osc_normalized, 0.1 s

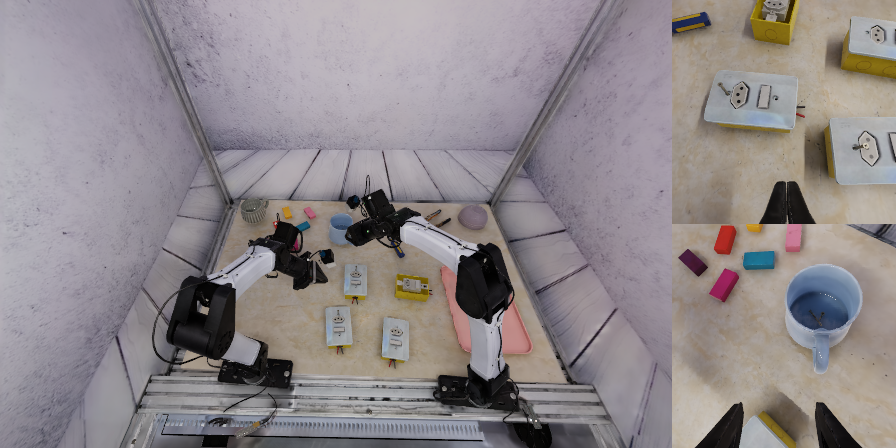R 409 53 155, 39 51 -77, 67 -73 -14, 46. L 246 137 125, 9 -71 -70, -99 -14 1, 0. Camera -186 57 890, 65 6 -76, 9 -100 0

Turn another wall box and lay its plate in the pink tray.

[-0.160, -0.074, -0.037, -0.046, 0.090, -0.101, -0.31, 0.000, 0.000, 0.000, 0.000, 0.000, 0.000, 1.00]
